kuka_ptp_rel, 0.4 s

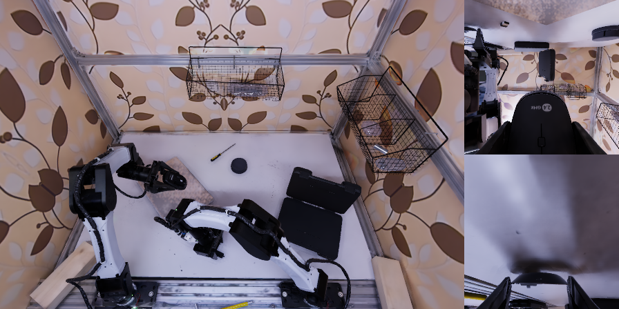R joints 66 133 102 -82 1 -4, 143 12 20, -14 -36 -92, 94 -34 -1, 55. L joints 5 124 92 -92 72 -54, 350 176 155, -8 -96 -26, 100 -9 2, 58. Camera -127 -54 893, 63 1 -77, 0 -100 -1

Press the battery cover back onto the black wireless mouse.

R: PTP_REL {A1 0.08, A2 -8.73, A3 -8.91, A4 11.09, A5 -0.15, A6 0.38}
R: GRIP(52.6)
L: GRIP(16.4)
